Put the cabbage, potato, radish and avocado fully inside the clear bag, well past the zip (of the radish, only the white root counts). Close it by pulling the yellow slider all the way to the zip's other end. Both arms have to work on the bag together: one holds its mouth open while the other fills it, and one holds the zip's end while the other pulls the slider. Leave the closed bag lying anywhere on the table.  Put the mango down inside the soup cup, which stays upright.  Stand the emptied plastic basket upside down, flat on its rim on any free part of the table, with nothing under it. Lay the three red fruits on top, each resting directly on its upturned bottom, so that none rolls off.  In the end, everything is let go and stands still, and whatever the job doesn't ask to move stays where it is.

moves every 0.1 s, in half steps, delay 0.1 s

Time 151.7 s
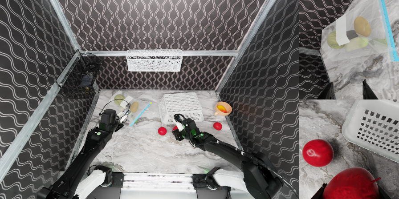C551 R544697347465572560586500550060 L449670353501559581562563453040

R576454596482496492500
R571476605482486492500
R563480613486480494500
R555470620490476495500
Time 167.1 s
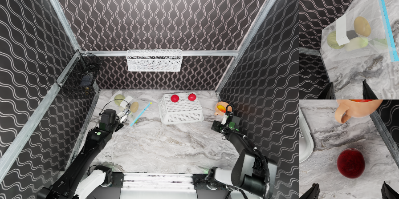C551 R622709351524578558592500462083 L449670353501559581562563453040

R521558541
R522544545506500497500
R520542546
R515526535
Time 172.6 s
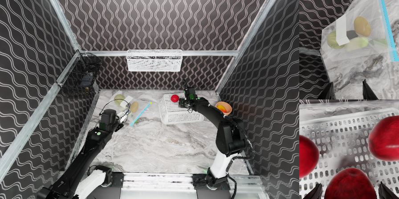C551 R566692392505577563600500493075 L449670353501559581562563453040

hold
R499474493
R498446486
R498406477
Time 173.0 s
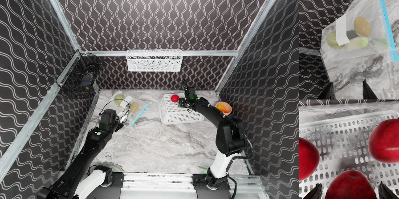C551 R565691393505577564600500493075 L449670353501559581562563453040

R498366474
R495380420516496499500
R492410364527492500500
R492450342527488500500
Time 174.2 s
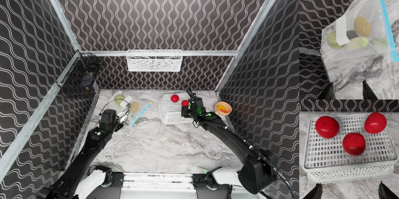C551 R562675368500566575600500500075 L449670353501559581562563453040

R501484501
R501484501
R501484501
R501486501
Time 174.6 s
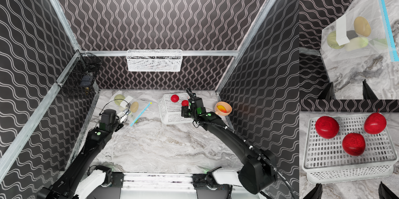C551 R562675368500566575600499500075 L449670353501559581562563453040

R501486501
R501490501
R501496501
hold
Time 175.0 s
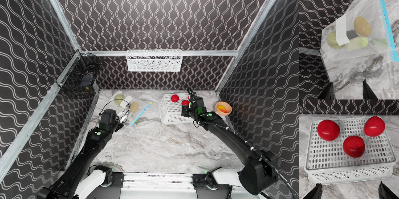C551 R562673368500565576600500500075 L449670353501559581562563453040

hold
hold
hold
hold
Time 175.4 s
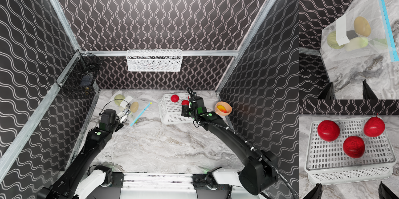C551 R562673368500565576600500500075 L449670353501559581562563453040

hold
hold
hold
hold
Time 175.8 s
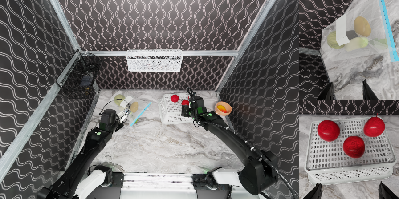C551 R562673368500565576600500500075 L449670353501559581562563453040

hold
hold
hold
hold
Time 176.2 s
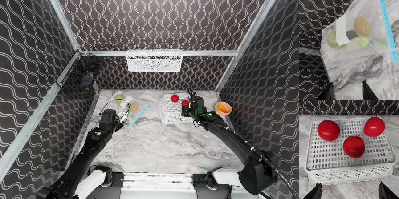C551 R562673368500565576600500500075 L449670353501559581562563453040

done
